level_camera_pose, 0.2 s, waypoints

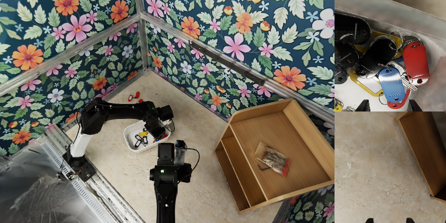R 80 796 242, 50 82 30, 86 -43 -27, 33. L -56 965 488, 8 100 -1, 68 -6 -73, 35. Camera 1010, 0 83 56, 100 0 0
R520699310550582530586457473033 L486741372508600499568494427035

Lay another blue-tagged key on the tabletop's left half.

R520699311550581530586457473034 L486744371506600498567495426035
